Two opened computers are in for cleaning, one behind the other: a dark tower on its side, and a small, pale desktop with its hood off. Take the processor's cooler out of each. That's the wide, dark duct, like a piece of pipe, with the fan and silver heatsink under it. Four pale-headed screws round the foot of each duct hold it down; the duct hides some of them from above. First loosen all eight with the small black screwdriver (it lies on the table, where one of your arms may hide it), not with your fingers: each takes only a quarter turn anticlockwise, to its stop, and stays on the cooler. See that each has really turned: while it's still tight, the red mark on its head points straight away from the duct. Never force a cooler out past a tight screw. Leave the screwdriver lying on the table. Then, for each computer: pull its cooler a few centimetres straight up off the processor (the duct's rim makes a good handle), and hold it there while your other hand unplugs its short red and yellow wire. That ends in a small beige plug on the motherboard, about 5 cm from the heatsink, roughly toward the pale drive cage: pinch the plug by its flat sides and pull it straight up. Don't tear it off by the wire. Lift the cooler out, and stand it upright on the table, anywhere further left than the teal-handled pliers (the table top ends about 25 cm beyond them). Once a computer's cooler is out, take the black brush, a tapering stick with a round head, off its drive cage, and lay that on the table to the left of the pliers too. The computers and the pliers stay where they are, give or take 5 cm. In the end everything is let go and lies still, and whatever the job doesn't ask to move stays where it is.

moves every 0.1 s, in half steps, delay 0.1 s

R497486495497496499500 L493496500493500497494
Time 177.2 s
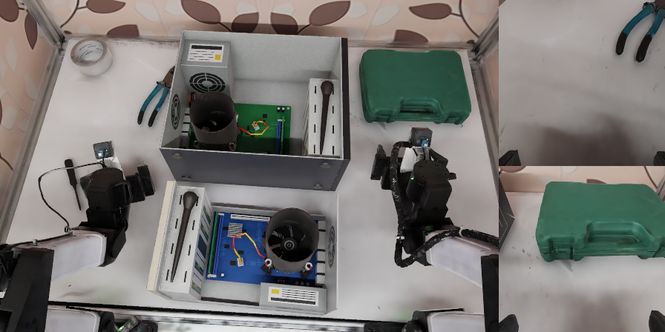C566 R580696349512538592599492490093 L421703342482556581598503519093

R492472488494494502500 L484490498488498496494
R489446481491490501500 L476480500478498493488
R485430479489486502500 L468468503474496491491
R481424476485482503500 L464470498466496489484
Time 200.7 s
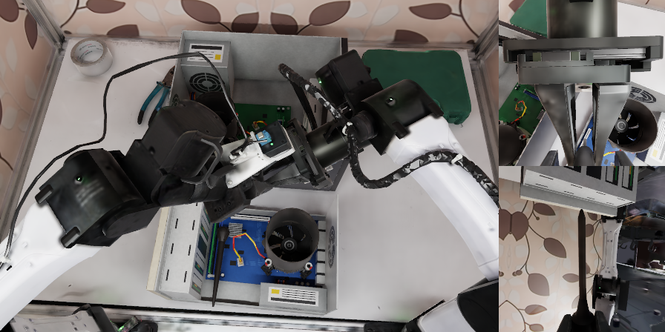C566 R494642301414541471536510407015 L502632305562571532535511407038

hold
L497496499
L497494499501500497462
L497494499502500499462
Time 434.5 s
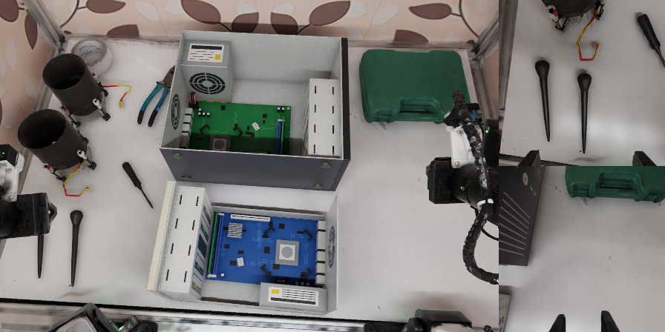C566 R577663319496581558600501505024 L398669304497594534600500507064

hold
hold
hold
hold
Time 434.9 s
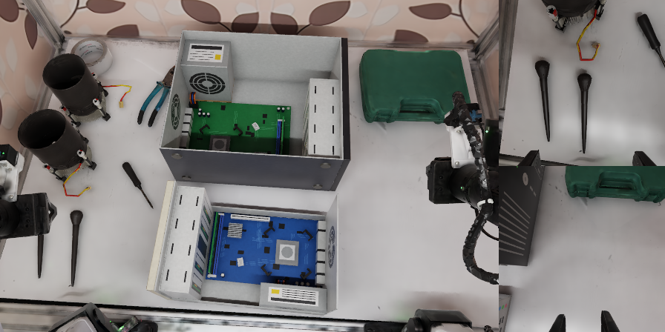C566 R577663319496581558600501505024 L398669304497594534600500507064

done
